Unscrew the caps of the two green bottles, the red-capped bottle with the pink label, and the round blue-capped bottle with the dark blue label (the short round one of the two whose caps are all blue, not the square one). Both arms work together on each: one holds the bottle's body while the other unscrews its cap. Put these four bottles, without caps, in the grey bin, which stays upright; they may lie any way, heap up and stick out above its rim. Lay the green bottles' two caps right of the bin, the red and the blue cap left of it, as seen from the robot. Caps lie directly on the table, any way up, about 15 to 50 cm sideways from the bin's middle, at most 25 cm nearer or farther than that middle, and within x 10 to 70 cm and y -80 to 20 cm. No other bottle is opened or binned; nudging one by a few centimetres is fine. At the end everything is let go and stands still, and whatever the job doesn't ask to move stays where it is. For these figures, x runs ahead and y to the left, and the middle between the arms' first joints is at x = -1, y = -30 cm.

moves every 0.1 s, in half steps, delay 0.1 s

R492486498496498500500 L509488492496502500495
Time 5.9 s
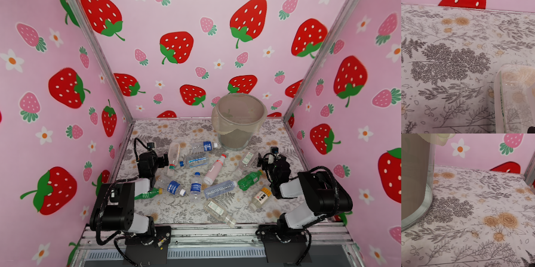C550 R596696378508524597599487495096 L440696378499539592600497502095

R483474494492494502500 L518474487489504501495
R476442495495492503490 L532464484491508500495
R468420500498490505490 L542456490497512502500
R462420501497488506495 L545464491495512503500
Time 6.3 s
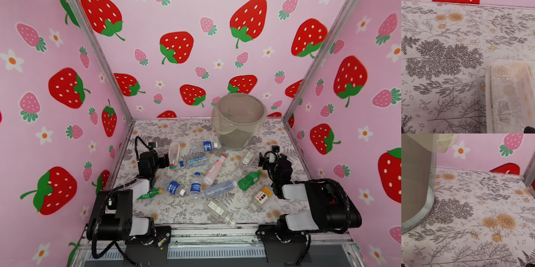C550 R595687378506524597599487497086 L444692376503542591600497497089

R468450500491490505500 L535480492495508503500
R469456497487488505494 L536480494495508503500
R466450496487488505494 L539480492497510502500
R460426495492486507500 L548476491498512504500
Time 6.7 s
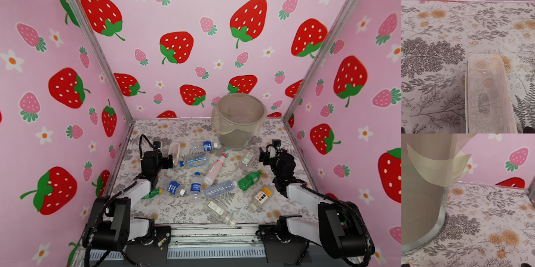C550 R591679378502526597599489501082 L450692373508546588600498492089

R468436495497488506500 L535474496501510502500
R468442493493490508493 L536476498499510503500
R466444492491488508493 L539478496499510503500
R459422493492486507500 L552474494499514503500
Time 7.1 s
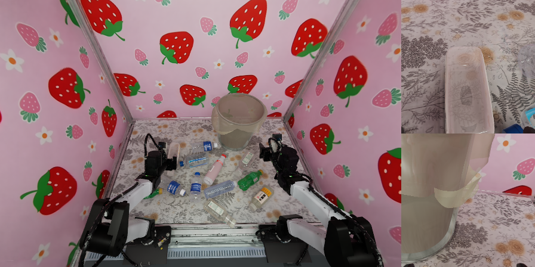C550 R587669378497528596599491506076 L457692371514549586599499485089

R457404492498486508493 L554474490499516503500
R457406490495486507493 L552472491499514503500
R458414487493486508500 L552474491499514503500
R460416486491486508494 L552474491498514505500
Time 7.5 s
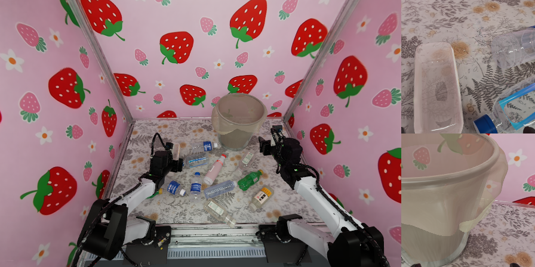C550 R581655378490528595599493512068 L466692368521552583597500475089

R460416486492486507494 L551476489498514504500
R460416486492486507500 L551476489498514504500
R458422487491486508493 L551478489498514504500
R458426487488486507493 L553478488498514504500
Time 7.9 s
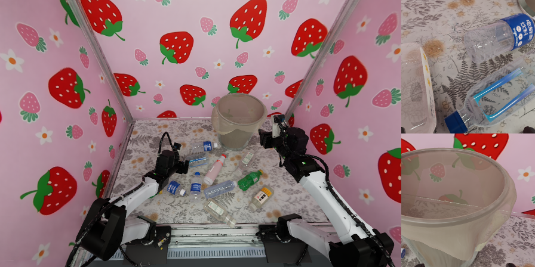C550 R575640377483529594598496519060 L476691365528555578594501466089

R460426486488486507500 L553480488498514504500
R472450486491490505500 L561484486494516506500
R481478488493492504500 L569488484492518507500
R490502490493496504500 L577488482491520508500
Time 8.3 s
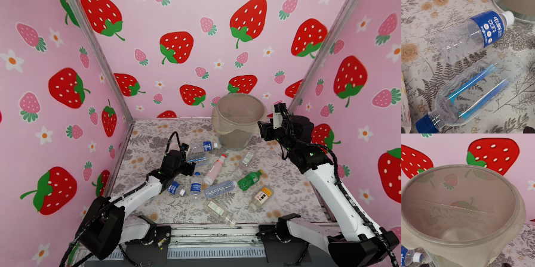C550 R571629377478531593597499524056 L486689362535558574590502456089

R492500493495496503500 L578488479491518508500
R493494495 L578488479491518508500
R491490496 L578488479492518509500
R494486497 L577490477492516509500
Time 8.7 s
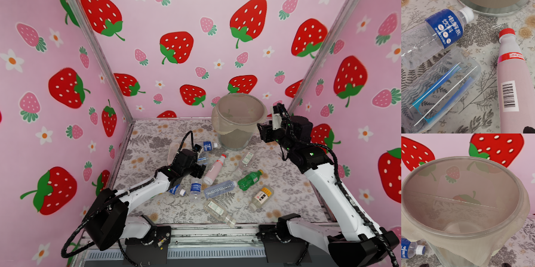C550 R570631376477534591597500525056 L501688357543563565582503443089

R495484498 L577490477493516508500
R497488499 L577490477492516507500
R498496501 L575490478492516507500
L578490479493514508500
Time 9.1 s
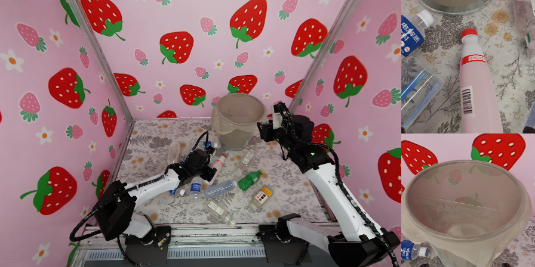C550 R569629376476533591597501525056 L513687353547567558576503435089

L578490476493514508500
L578492476493514508500
L576492476492514509500
L575492478493512508500
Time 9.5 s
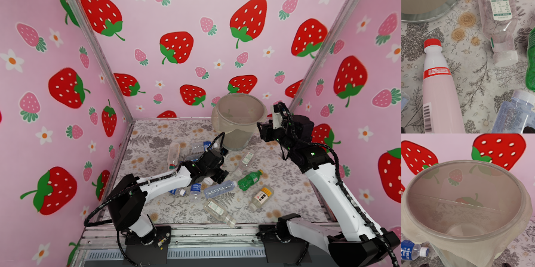C550 R569629376476533591597501526056 L529686348551571549567503426089

L576494476493512508500
L577496473493512508500
L577496473492512509500
L571496476492510509500
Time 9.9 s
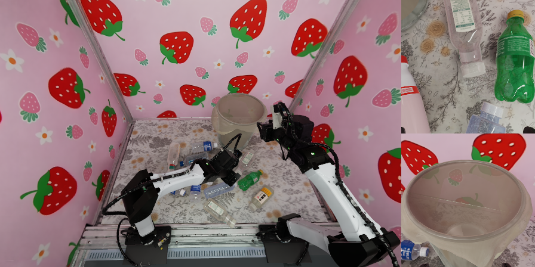C550 R569629376476533591597501526056 L541686345552573543561503421089

L560496480493508508500
L546500481492506507500
L526502485494504506500
L523504487494502506500
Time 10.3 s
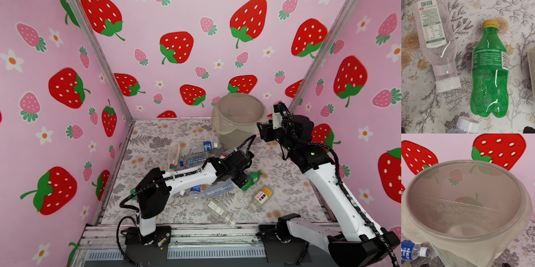C550 R569629376476533591597501526056 L551685342552576539557503418089

L523502487496502505500
L530498488497504502500
L527498487
L522498490497504502500
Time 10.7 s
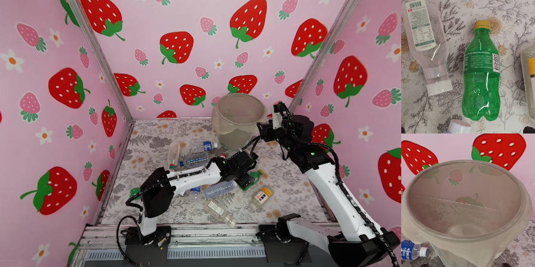C550 R569629376476533591597501526056 L554685340552577537556503417089

L523500492
L523500492
L522500490498502504500
L516500491
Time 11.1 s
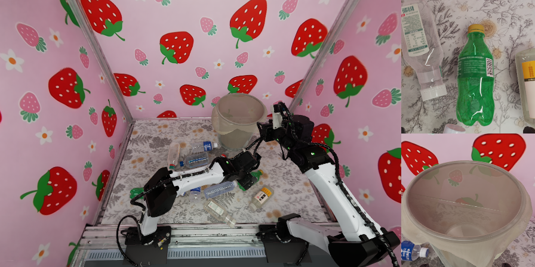C550 R569629376476533591597501526056 L557685339552577536554503416089

L510498494
L505500497
L505500497
L506500499
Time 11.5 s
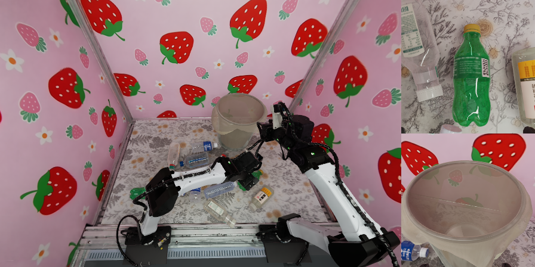C550 R569629376476533591597501526056 L558685339551578535554503416089

L506498499
L505500497
L502502496
hold
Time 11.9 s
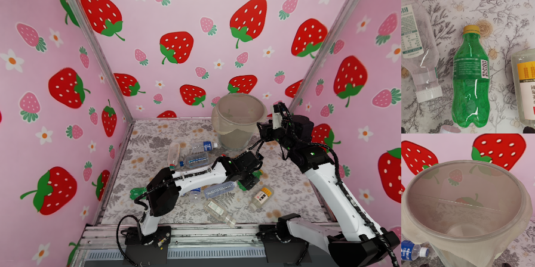C550 R569629376476533591597501526056 L558685339551578535554502416089

hold
hold
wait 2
L504514502495500507495
L507530505490500515495
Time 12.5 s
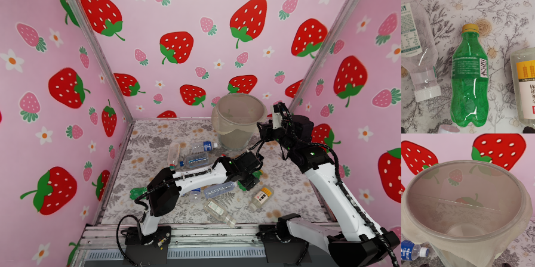C550 R569629376476533591597501526056 L559685338551579535554502416088

L515556510481500527495
L511580512473500538500
L505594509470500545500
L490602503469500547500
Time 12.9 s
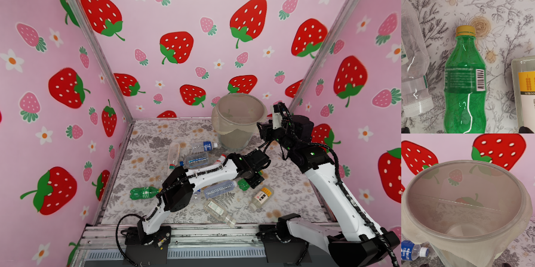C550 R569629376476533591597501526056 L566692341543585529553502415082

L488596507475498537500
L493588513481498527500
L490562510488498519500
L495562512493498511500
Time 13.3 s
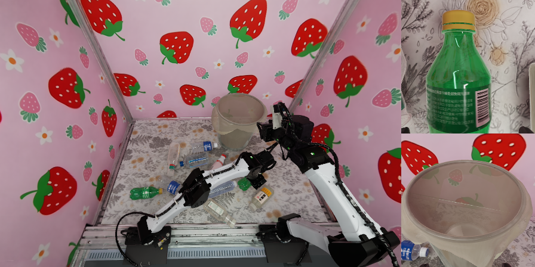C550 R569629376476533591597501526056 L570707343530593520553501415082

L499568514496498505500
L499552514
L499554514498498504500
L493556513497498506500
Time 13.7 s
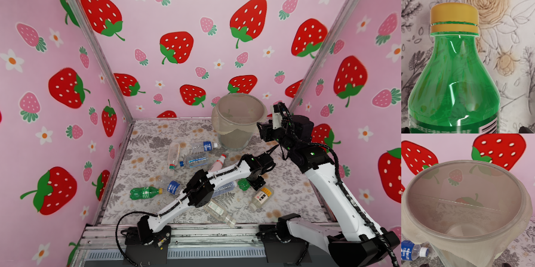C550 R569629376476533591597501526056 L571714343528594519553501415082

L493544511
L492528509
L493508513500498500460
L493504513499498498460
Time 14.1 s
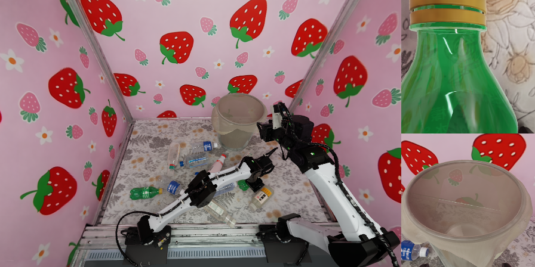C550 R569629376476533591597501526056 L570720343525595517553501415073

L493504513500498500473
L493504511500498500480
L492504509500498500480
L492504507501500502480
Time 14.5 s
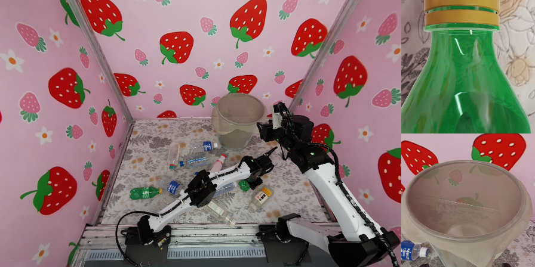C550 R569629376476533591597501526056 L571720344527595517553500415057

L492498507
L492490507
R501498497495500503500 L492490507
R500498496491500508500 L494490506
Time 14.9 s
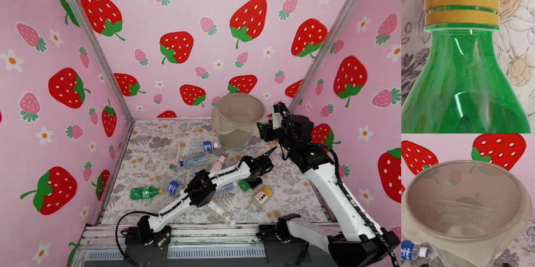C550 R569629376476533591597501526056 L570720344527595516553500415057

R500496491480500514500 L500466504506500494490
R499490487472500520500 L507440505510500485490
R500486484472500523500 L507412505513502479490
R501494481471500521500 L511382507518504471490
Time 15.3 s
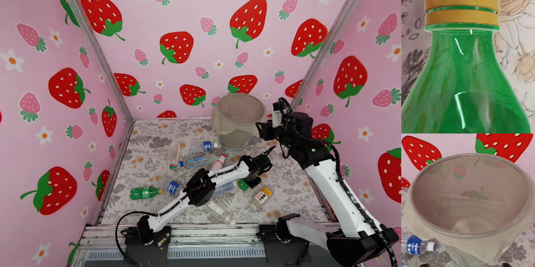C550 R568629376473539588596508526056 L569719344527595517554500416057

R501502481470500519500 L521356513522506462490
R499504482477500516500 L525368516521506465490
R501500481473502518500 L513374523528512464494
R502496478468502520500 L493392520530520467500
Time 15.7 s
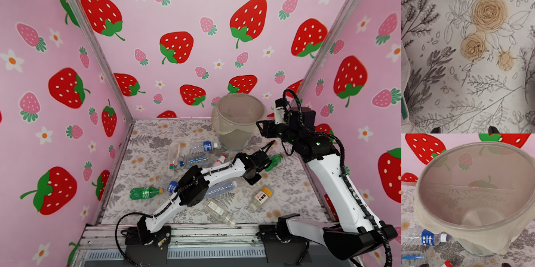C550 R568629374470547583595518525056 L569706345538590523552499415037

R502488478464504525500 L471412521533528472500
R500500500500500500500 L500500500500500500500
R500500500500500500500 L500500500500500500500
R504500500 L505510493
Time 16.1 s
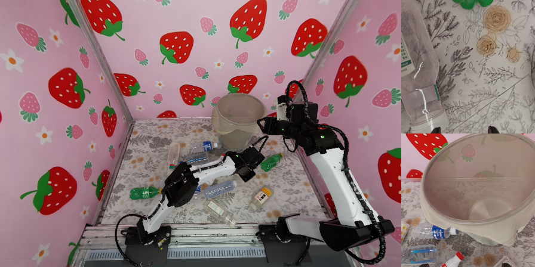C550 R567630374467553578594526521056 L565699349545585528549502413036

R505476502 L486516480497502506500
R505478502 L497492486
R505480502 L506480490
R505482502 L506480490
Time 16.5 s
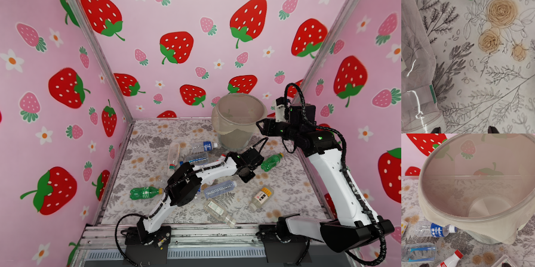C550 R567629374467553579594526522056 L563704348542587526549502413036

R505482502 L506480490
R504486500 L506480490
R503494498 L505482493
L504482495
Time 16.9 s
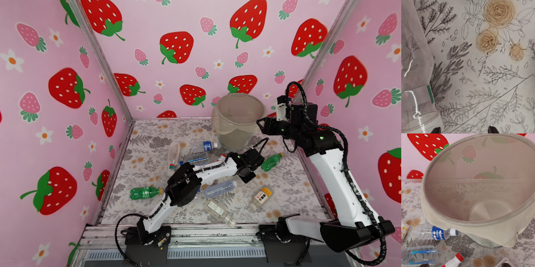C550 R567627374467551580594526522056 L563704347542587525549502413036

L502486499
L498490501
hold
hold
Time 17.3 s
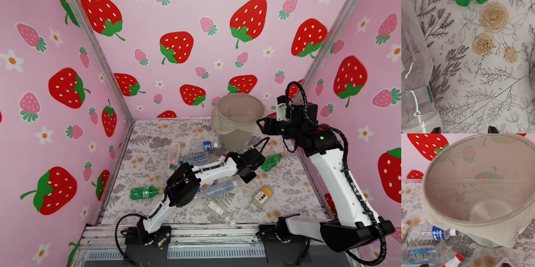C550 R567627374467551580594526522056 L564701346543586526548502413036

hold
hold
hold
R509510500496506500500 L490484494498500501516
R517520502491512500500 L481464490498500501516
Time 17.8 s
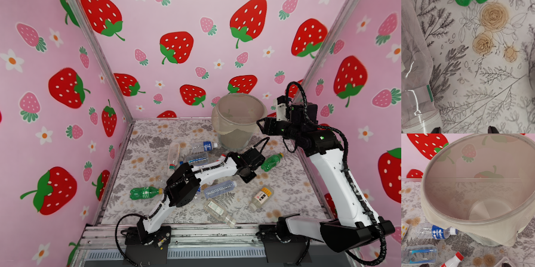C550 R567627374467551579594526522056 L563701346543587526548502413039

R529534502485520502504 L468438484499500498533
R536546503480526502500 L460422479502498495525
R539558503476528502500 L455422477503496494513
R543574503470534503500 L449434474504494491508
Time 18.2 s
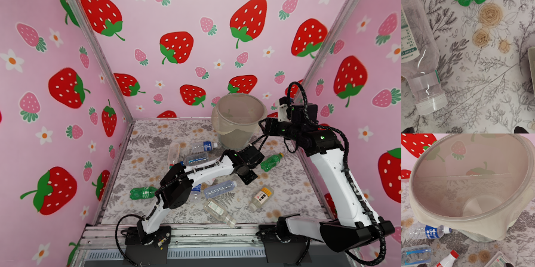C550 R571629374473555580595526514059 L559691344544586527549502413076

R549588505464538502500 L442450471505492488508
R538574502471530502500 L459476480504494491505
R539576501470532501506 L468478484508492486500
R545578498470536501506 L471476484510490481500
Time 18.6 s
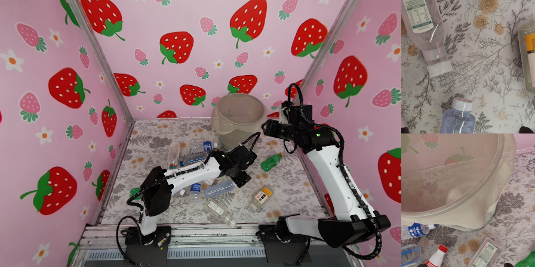C550 R577638374485564575596527496060 L548682338547584528551501414083

R553590500466544501507 L457478476511488478500
R556598501463546500500 L455464477512488473500
R555600499463548500505 L482464492511490475500
R555596496464548502500 L505474504510494481500
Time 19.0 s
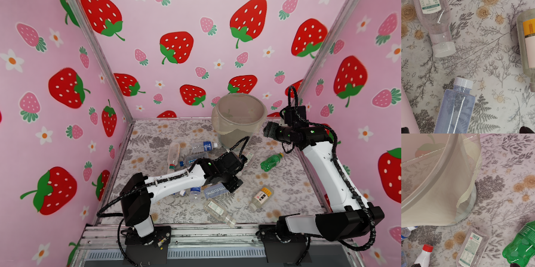C550 R584648375498574567594525476069 L538680332552579533555499416083

R556596494466550501505 L521490513507496489500
R556596494466550501500 L518506511504498495500
R555596492465550499506 L512510509
R554594490465550499500 L512510509
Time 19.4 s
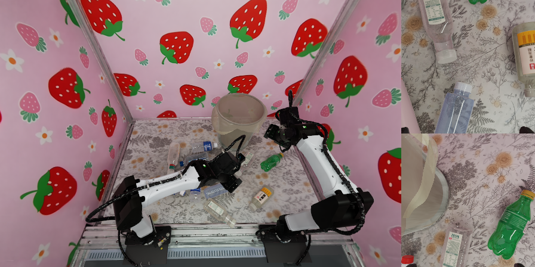C550 R591660375511583555586520452075 L539676333556575536556498417083

R553588488467548498506 L511512507
R546574488471544498500 L507512505
R540560486478538498500 L504512502
R528538489486528499500 L501508502
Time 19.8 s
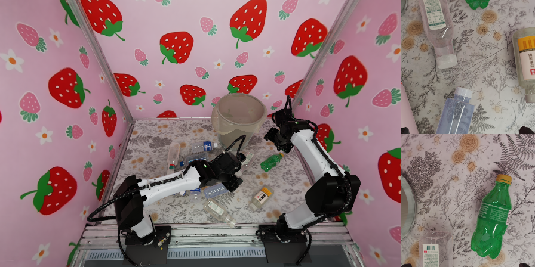C550 R598673375520590538574511433081 L540676334556574537556498417083

R524528489489524497500 L500504500
R522528490487520498500
R522530490486520496500
R522528490486518496500
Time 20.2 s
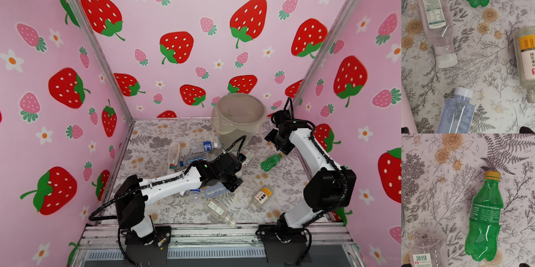C550 R601676375524592532567508426081 L540677334556574537556499417083

R522526490488518495500
R520522491489516497500
R520524491489516497500
R517522490489514497500
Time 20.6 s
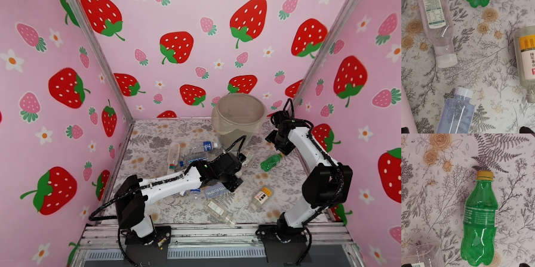C550 R603679375526593527563506422081 L540677334556574537556499417083

R515518489491512496500
R512512489491510496500
R510508490494508497500
R510508490494506497500
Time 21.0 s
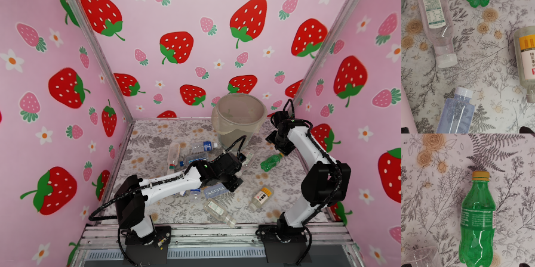C550 R603680375526593525560504420081 L540677334556574537556499417083

R509510488494506497500
R509510488494506497500
R507510489494506497500
R505510493495504498500
